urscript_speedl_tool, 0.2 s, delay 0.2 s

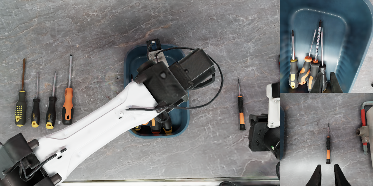R 277 661 43, -4 87 49, 100 4 1, 24. L 57 693 115, 7 98 17, 98 -10 18, 14. Camera 777, 0 99 16, 100 0 0

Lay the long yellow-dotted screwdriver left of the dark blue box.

speedl(in_tool([0.000, 0.000, 0.000, 0.00, 0.00, 0.00]), a=5) # right
rq_move(189) # right
speedl(in_tool([-0.006, -0.009, 0.061, 0.12, -0.06, 0.01]), a=5) # left
rq_move(218) # left
